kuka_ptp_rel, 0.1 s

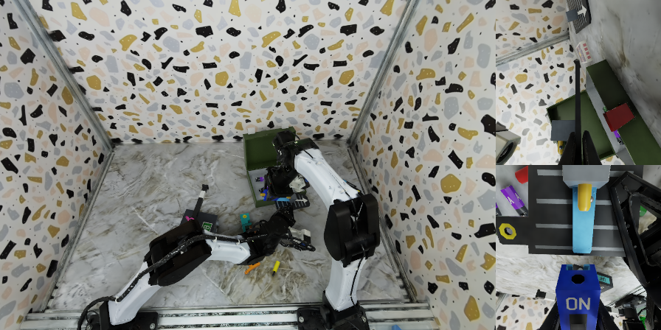R joints 18 108 97 -72 -21 96, 347 -136 169, 2 37 -93, -98 -19 -9, 28. L joints -66 135 82 37 -32 99, 331 -213 102, 82 -52 -23, -2 38 -92, 5. Camera -119 -55 884, 64 -2 -77, -3 -100 0

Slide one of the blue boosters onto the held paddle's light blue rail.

R: PTP_REL {A1 0.04, A2 0.13, A3 -0.12, A4 0.18, A5 0.01, A6 0.04}
R: GRIP(17.0)
L: GRIP(0.0)
